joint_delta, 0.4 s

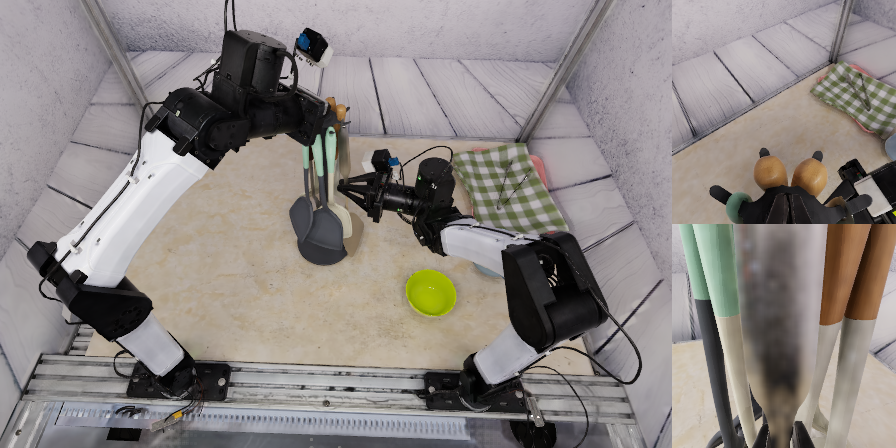R joints 22 93 48 39 -53 -5, 349 -23 235, 28 96 -6, 96 -28 2, 8. L joints -39 95 117 -51 0 0, 363 21 420, 70 -55 -46, -62 -79 0, 0. Camera -142 -11 825, 56 1 -83, 3 -100 2

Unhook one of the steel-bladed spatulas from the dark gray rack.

R455440484443446479492 L501496468486506502500
